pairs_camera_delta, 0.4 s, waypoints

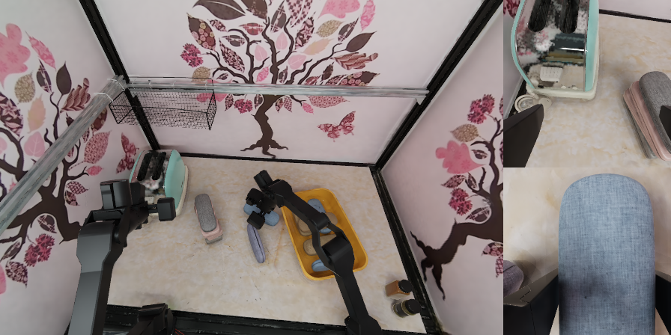R 33 193 948, -28 49 83, 50 -66 56, 58. L -312 116 678, -7 -9 99, 99 -8 7, 86. Camera 885, 0 -64 -77

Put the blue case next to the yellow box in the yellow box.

R: position x=-4 y=-44 z=-55 rotation rx=+0.0 ry=+0.3 rz=+0.4 grip=-16 | L: position x=+0 y=+0 z=+0 grip=+1
